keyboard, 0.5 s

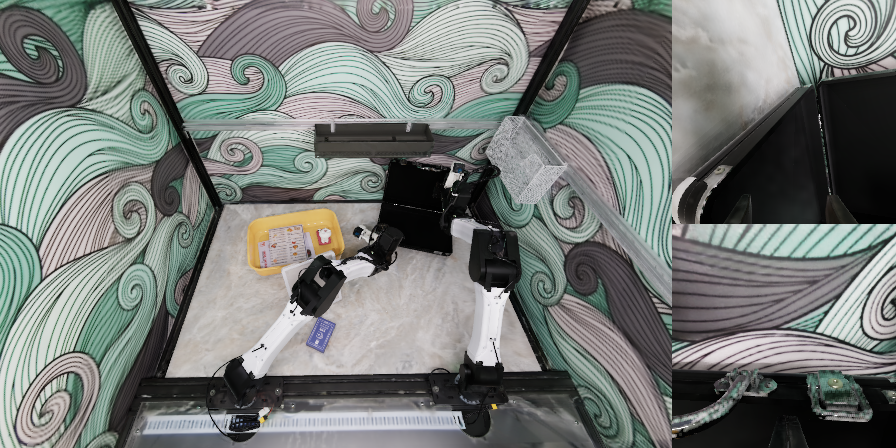R 419 670 804, 17 0 99, 99 1 -17, 0. L 186 832 671, 16 36 92, 29 -91 31, 42. Camera 891, 0 76 65, 100 0 0

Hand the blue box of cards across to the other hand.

R> a9 f3 s58 k1 L> a10 r49 s46 k1 e1 j1
